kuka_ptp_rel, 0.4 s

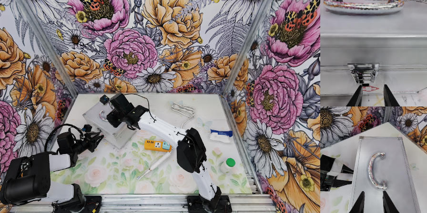R joints 52 121 113 -30 -4 -3, 353 176 232, 43 67 -61, 84 -54 0, 28. L joints 15 83 17 34 47 23, 325 267 85, 76 -55 -36, -58 -81 2, 31. Camera -130 -69 868, 65 -1 -76, 0 -100 1

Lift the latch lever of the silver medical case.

R: GRIP(28.3)
L: PTP_REL {A1 -0.10, A2 0.21, A3 -0.15, A4 0.52, A5 -0.22, A6 -0.02}
L: GRIP(22.2)
